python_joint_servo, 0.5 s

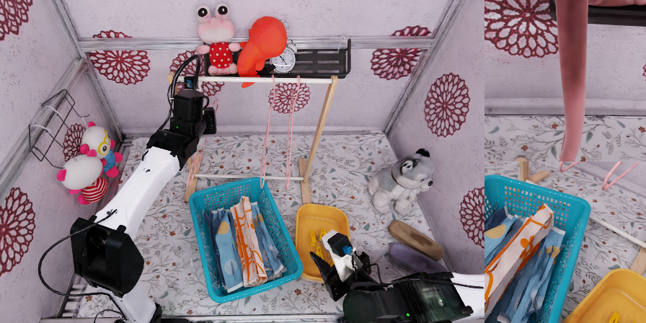R joints 96 42 45 -53 58 36, 120 -122 261, 81 43 -39, 52 -84 14, 40. L joints -19 98 95 -22 -14 -11, 497 169 352, 92 -7 -39, -5 -100 6, 4. Camera -130 61 886, 64 -1 -77, -2 -100 -1
right.servo_j([1.667, 0.725, 0.788, -0.925, 1.007, 0.637])
right.gripper.move(0.040)
left.servo_j([-0.339, 1.704, 1.662, -0.392, -0.245, -0.189])
left.gripper.move(0.004)

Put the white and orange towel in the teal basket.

right.servo_j([1.667, 0.725, 0.787, -0.918, 1.007, 0.637])
left.servo_j([-0.334, 1.676, 1.560, -0.243, -0.256, -0.161])
left.gripper.move(0.000)
